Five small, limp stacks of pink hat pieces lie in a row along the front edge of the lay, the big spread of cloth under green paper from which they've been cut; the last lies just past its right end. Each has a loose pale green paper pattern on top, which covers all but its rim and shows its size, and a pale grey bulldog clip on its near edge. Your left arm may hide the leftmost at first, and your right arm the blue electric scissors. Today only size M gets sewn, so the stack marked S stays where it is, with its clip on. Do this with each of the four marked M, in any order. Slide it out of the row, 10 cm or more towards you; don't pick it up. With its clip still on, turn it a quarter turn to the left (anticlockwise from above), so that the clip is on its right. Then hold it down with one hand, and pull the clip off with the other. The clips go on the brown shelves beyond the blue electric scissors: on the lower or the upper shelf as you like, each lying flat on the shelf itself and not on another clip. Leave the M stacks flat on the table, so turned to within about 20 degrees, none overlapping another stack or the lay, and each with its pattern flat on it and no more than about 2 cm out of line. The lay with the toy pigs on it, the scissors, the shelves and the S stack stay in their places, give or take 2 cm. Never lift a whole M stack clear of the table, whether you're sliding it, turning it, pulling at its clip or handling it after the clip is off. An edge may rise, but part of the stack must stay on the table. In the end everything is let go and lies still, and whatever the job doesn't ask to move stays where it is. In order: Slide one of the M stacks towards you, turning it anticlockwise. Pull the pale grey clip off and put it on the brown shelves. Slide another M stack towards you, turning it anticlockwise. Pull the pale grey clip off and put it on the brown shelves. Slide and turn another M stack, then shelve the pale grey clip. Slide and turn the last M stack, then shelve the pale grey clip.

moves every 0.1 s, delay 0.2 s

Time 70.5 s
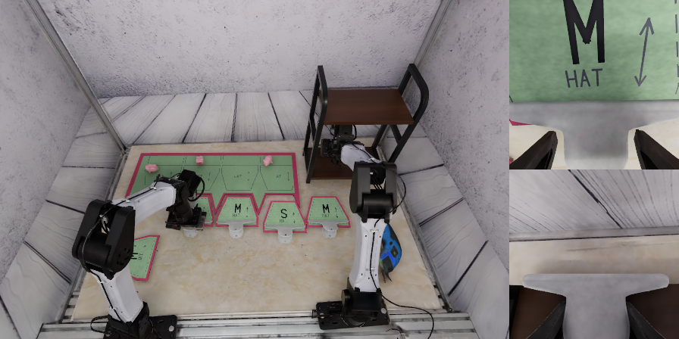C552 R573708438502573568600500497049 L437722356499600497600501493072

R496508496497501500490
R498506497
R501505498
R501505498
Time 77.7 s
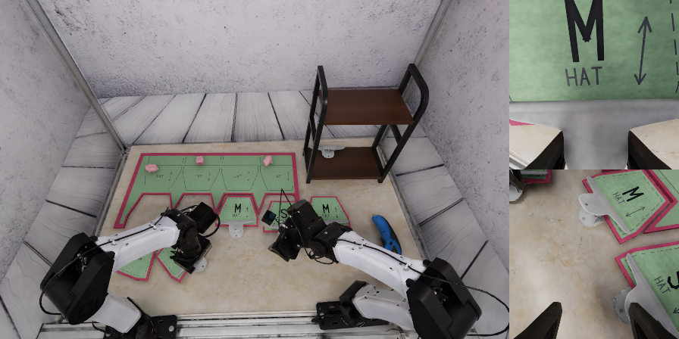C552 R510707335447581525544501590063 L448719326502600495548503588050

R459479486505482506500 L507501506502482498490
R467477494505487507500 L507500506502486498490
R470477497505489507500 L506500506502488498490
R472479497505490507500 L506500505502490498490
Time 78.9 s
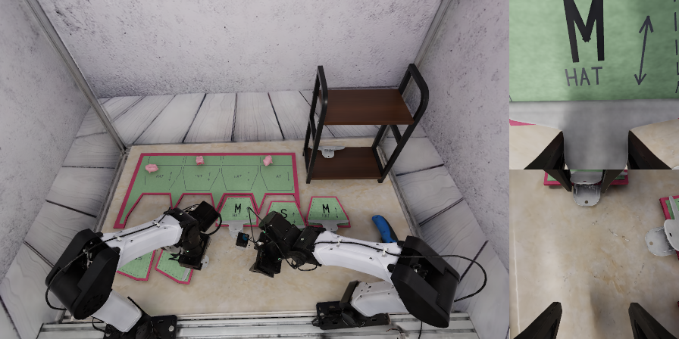C552 R495708324443582508517502599063 L449721328503600497520503598050

R482480501504495508500 L503499504501497498490
R484479503504496508500 L504499503501498498490
R485479504504496508500 L503499503
R486480504504496507500 L503498503
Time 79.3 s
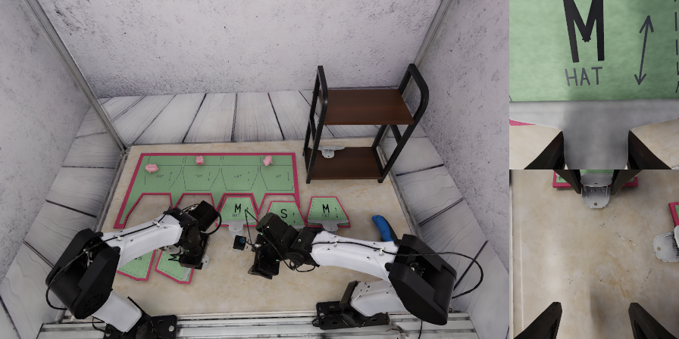C552 R493708322443582506514502599063 L449721328504600497517502598050

R486480504504497507500 L503499502
R488482504503497506500 L503499502
R492488502502498504500 L503499501
R496493500501499503500 L502499501
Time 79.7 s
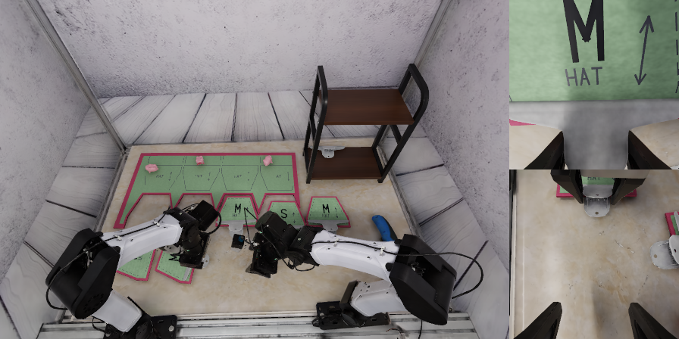C552 R490705323440579506512501599063 L449721329505600498516502599050

R499497500
hold
hold
hold
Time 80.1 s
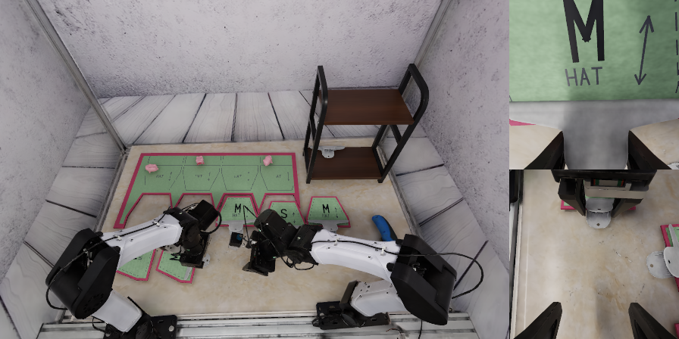C552 R489703323438578506511501599063 L450721329505600498516501599050

hold
R502501500
R502502500
R502502499
R502502500
R501502500
R502502500
R502503499
R502502499
R502502499
R501502500
R501502500
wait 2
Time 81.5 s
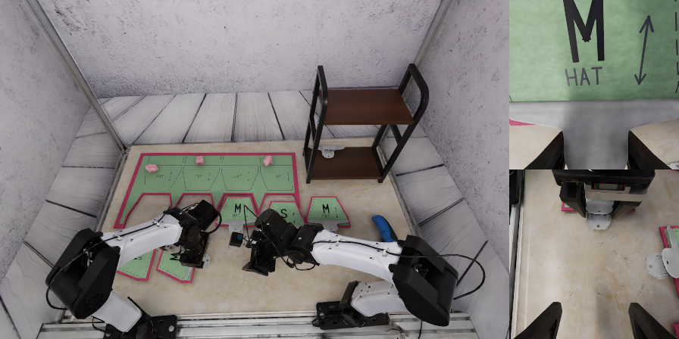C552 R489703323437578506511500599063 L450721329505600498516501599050

hold
hold
R500501500500500499509 L500500500500500500515
R500501500500500499510 L500500500500500500515
R500501500500500499505 L500500500500500501512
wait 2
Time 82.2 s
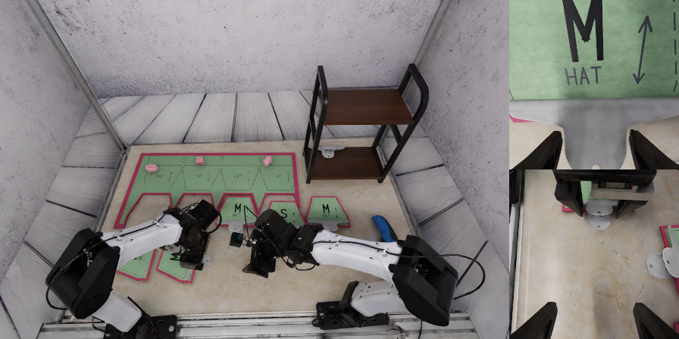C552 R489703323437578506511500599072 L450721330506600498516501599063

L498501499
L490492500500499500500
L482483501499499499500
R486503503 L470484503499499495500
R471505506 L462487505499499490500
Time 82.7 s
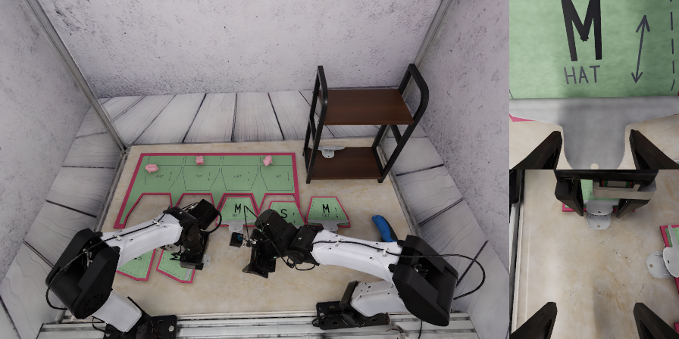C552 R490703323437578506511500599072 L449720330505600498515501599063

R463504508501501501500 L464494502498501490500
R456498513502503504500 L466502495496503491500
R456493515503504505500 L472505494496505491500
R456493516503505505500 L474505494497505491500
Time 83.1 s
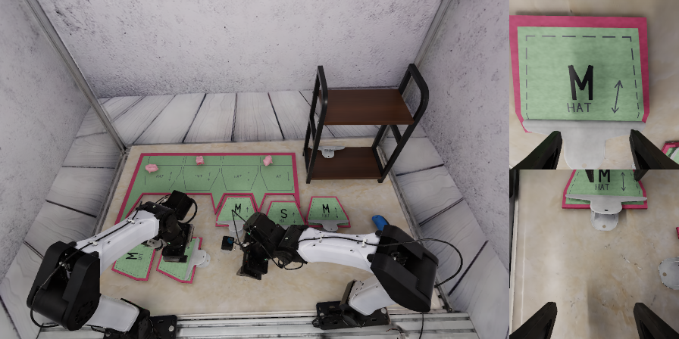C552 R482708323442581504509502600072 L436716334513599500508499600063

R468492512503504505500 L484502494498505493500
R474494510502504505500 L490502493499506495500
R477494509501503504500 L493503493499505497500
R475494509501503504500 L492504494499504498500
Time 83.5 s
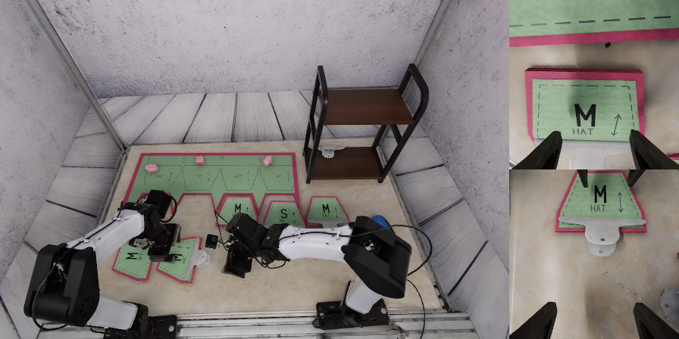C552 R473709325441580506511500599072 L429717334519598498509500600063

R476494508501502504500 L492504494499503498500
R480494507502502504500 L493505493
R482495506501502504500 L494505493
R483494506501502503500 L495505493
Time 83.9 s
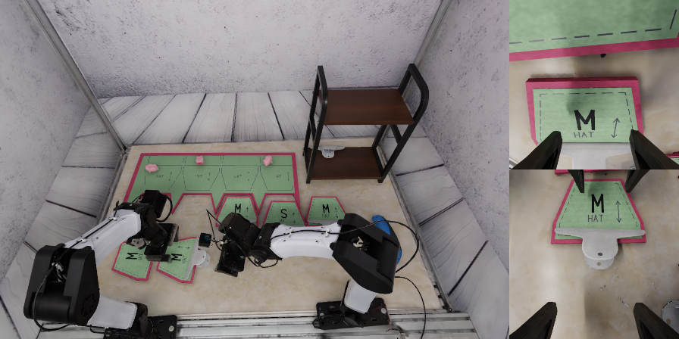C552 R467709326440580507512501599072 L426717334520598498511500599063

R483494506501502503500 L495505494
R483494506501502503500 L495506494
R486495505501502503500 L496506493
R489496504501502503500 L498506493
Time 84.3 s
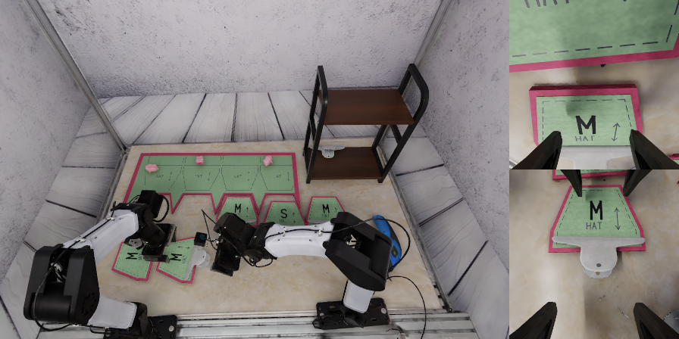C552 R464709327440580507513500599072 L424717335520598498512499599063

R491495503501501503500 L499505493
R492494503501501503500 L499505494
R492494503501501503500 L499505494
R492494504501501503500 L499505493
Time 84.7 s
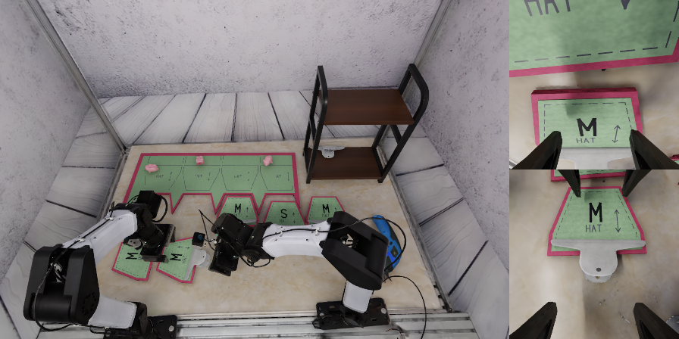C552 R463710327440580508513500599072 L424717334520598498512499599063

R493494503501501503500 L500504495
R495496502 L501503497
R497498501 L501501500
hold
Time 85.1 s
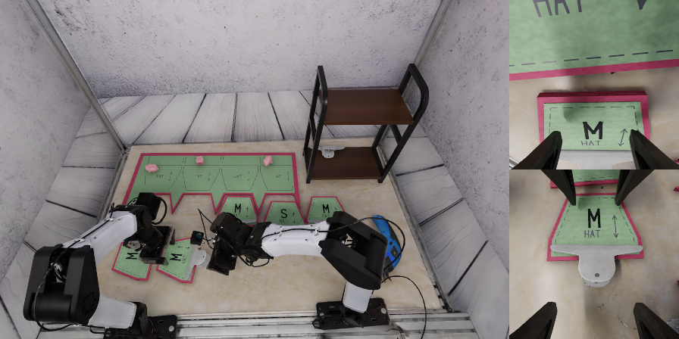C552 R462709328439578509514500599072 L424719333521598496513501599063

hold
hold
hold
hold
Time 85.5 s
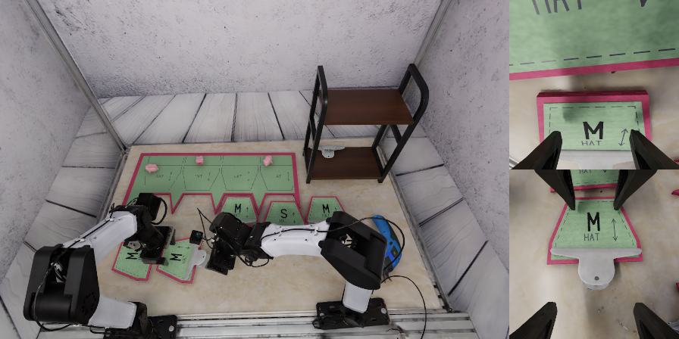C552 R461708328438578509514500599072 L424719333521598497513501599063

hold
R491507502 L499500499500499500460
R482513503 L499500499500499500460
R476519504500499500500 L498500498500499500463
R477520503 L498499499500499500482
R482517503 L498503499500499500492
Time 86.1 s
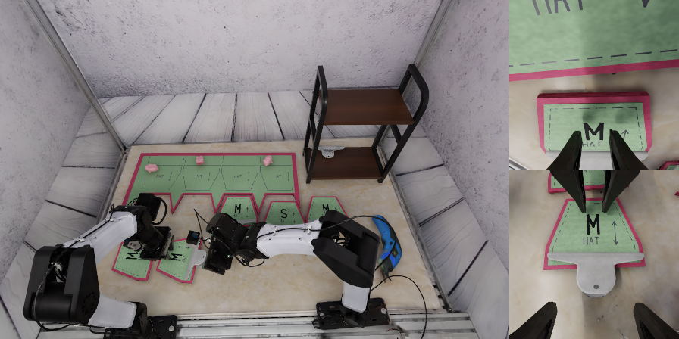C552 R457712328439579508514500599072 L424719332521598496513501599015

R485514503 L499507500
R488512503 L500509500
R490510503 L500508501
R492509502 L500506502
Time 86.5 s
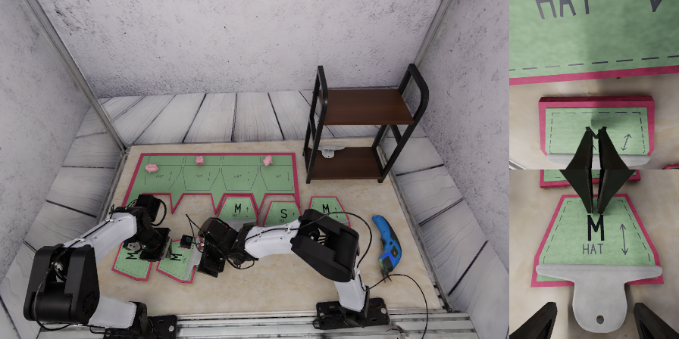C552 R452719329439579508513500599072 L423721332521598496512502599004

R494504502 L499505500501499501500
R496501501 L497505498499499502500
R498499501 L496506495498500503500
L495508493497500503500
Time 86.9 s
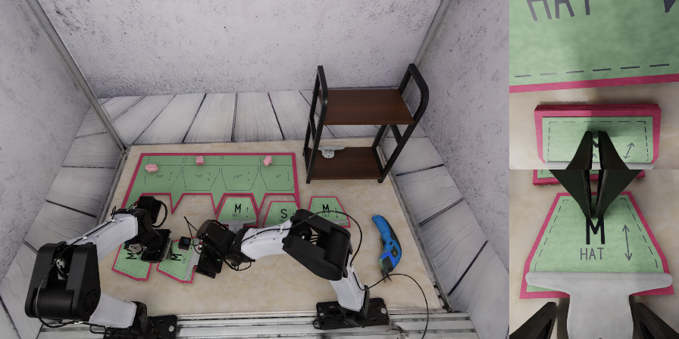C552 R450721329439579508513500599072 L423722332521598496512501599004

L494509492497500504500
L494509492497500504500
L494509492497500504500
L495509492497500504500
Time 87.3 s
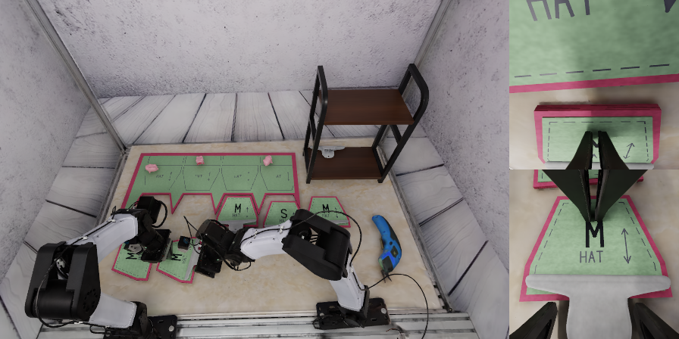C552 R450721329438578509513500599072 L423722332521598496512501599004

L495509492497500503500
L494509492497500504500
L494509492497500504500
L494509492497500504500
L494509492497500504500
R501501499500500500462 L494509492497500504500
R501501499500500500462 L495509492497500503500
R501501499500500500481 L495509492497500503500
R501501499499499500486 L494509492497500504500
R501501499499499500486 L494509492497499504500
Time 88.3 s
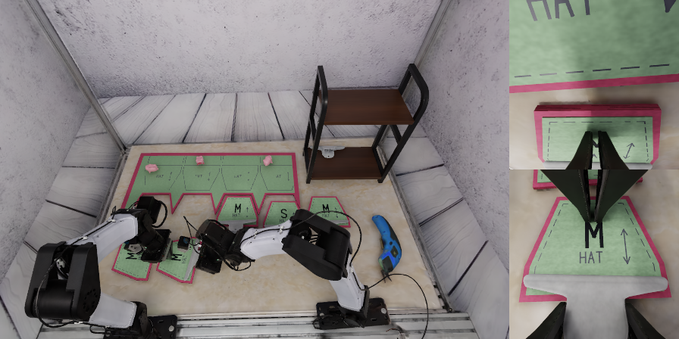C552 R450721329438578509513499599050 L423722332521598496512501599004

R501501499500500500486 L494509492497499504500
R507510496498500498490 L489515484494500506500
R514520493497500496490 L484521476490500509500
R520528490496500494490 L484521476490500509500
R527537488494500491490 L484520477490500509500
R538536487494501490490 L485519479491500509500
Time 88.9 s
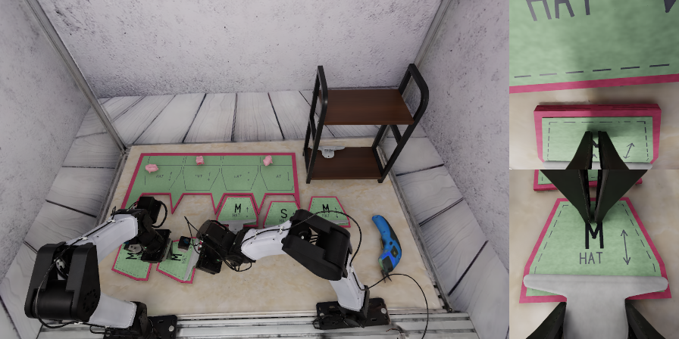C552 R449721329436576509514499599050 L423722332521598496512501599004

R548535487494501489490 L485519479491500509500
R556534485494501488490 L484519479491500509500
R560534483493501487490 L484519479491500509500
R556528486493500487490 L485519479491500509500
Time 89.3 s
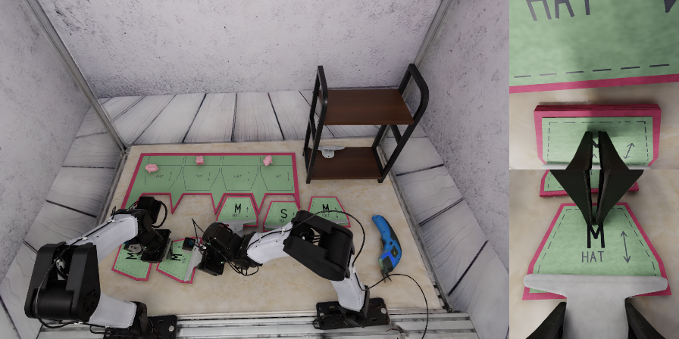C552 R452721328430571510514499599050 L423722332521598496512501599004

R551521489494500487490 L485519479491500509500
R540515492495500486490 L484519479491500509500
R531510494496500487490 L484519479491500509500
R524509495497499488490 L484519479491500509500
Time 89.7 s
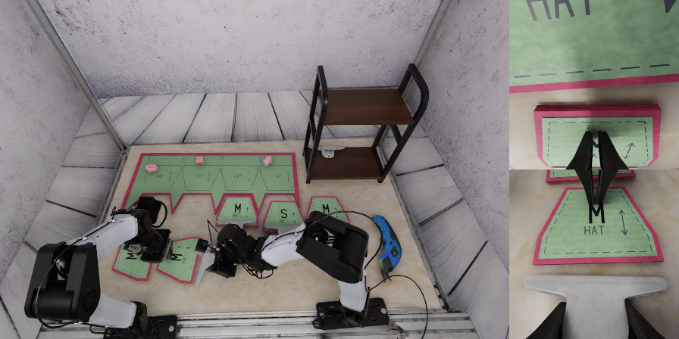C552 R461721327431571509514500599050 L423722332521598496512501599004

R520507496497499489490 L485519479491500509500
R517505498498500490490 L485519478491500509500
R515502499498500491490 L484519478491500509500
R513499500499500493490 L484519479491500509500
